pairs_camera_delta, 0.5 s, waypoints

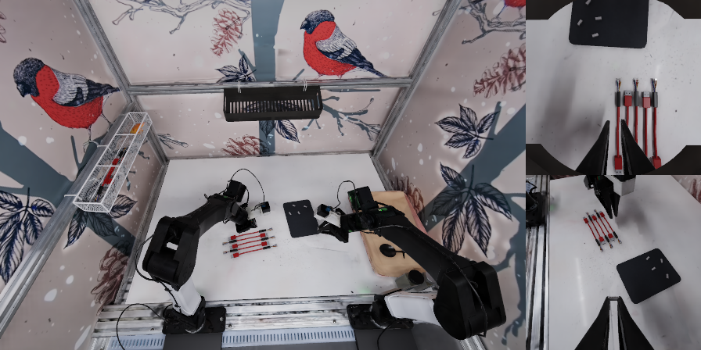R 211 196 805, -67 34 66, 24 -74 63, 12. L -38 198 901, 48 46 75, 24 76 -61, 16. Camera 891, -1 -64 -77

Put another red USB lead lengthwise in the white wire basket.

R: position x=+0 y=+0 z=+0 rotation rx=+0.0 ry=+0.1 rz=+0.0 grip=-12 | L: position x=+6 y=+9 z=+4 rotation rx=-1.4 ry=+1.3 rz=+0.7 grip=-1
